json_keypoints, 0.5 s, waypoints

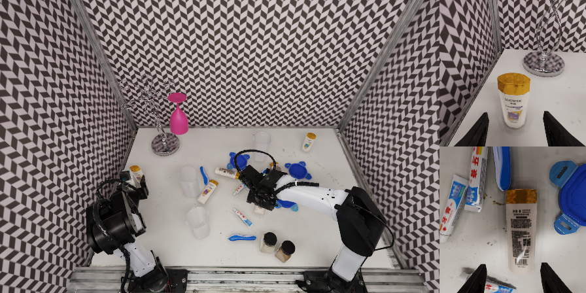R 274 -69 64, 27 -5 -96, -34 -94 -5, 56. L 355 451 93, 96 17 -20, 18 -98 0, 61. Camera -112 75 887, 63 2 -78, 1 -100 -2
{"right": {"points": [242.2, -63.6, 179.7, 287.0, -33.8, 66.0, 261.0, -104.9, 62.4]}, "left": {"points": [239.0, 430.2, 117.3, 362.0, 411.0, 93.5, 347.5, 491.2, 93.4]}}

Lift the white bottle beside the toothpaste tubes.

{"right": {"points": [236.8, -63.2, 178.7, 276.8, -37.9, 62.1, 250.5, -108.9, 62.2]}, "left": {"points": [239.0, 430.8, 117.2, 362.0, 410.6, 93.5, 347.9, 491.7, 93.9]}}
